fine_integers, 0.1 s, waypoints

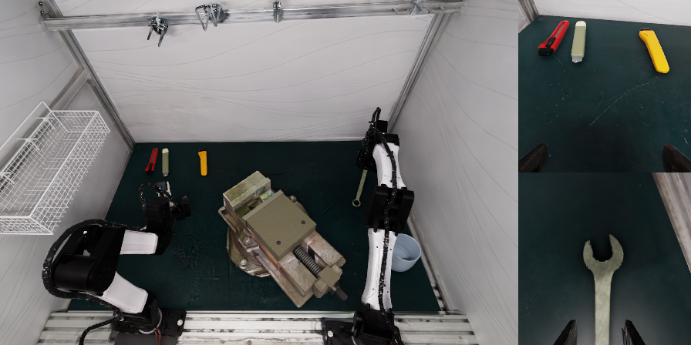R 582 -407 50, 34 -12 -93, -35 -94 -1, 37. L 381 332 69, 88 22 -43, 23 -97 -2, 92. Camera -118 -63 870, 63 8 -78, 8 -100 -4
58210,-40657,5035,29859,-5396,5513,3657,38065,33222,6890,-25287,-2782,-15884,9180

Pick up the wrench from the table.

57837,-40491,1901,30027,-5386,4682,3557,38065,33223,6891,-25286,-2783,-15884,9180
